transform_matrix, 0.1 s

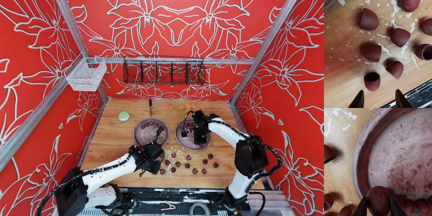R 317 -167 76, 2 7 -100, 100 -6 2, 28. L 152 98 74, 14 -26 -96, -41 -89 18, 43. Camera -92 60 861, 66 0 -75, 1 -100 1
right matrix: 0.057 0.998 0.021 0.317 0.996 -0.058 0.071 -0.167 0.072 0.016 -0.997 0.076; gripper: 0.028
left matrix: 0.900 -0.415 0.137 0.152 -0.372 -0.892 -0.257 0.098 0.229 0.180 -0.957 0.074; gripper: 0.043

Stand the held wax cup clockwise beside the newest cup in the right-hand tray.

right matrix: -0.069 0.994 0.085 0.319 0.997 0.066 0.035 -0.177 0.029 0.087 -0.996 0.073; gripper: 0.023
left matrix: 0.935 -0.336 0.110 0.151 -0.315 -0.934 -0.169 0.102 0.160 0.124 -0.979 0.072; gripper: 0.042
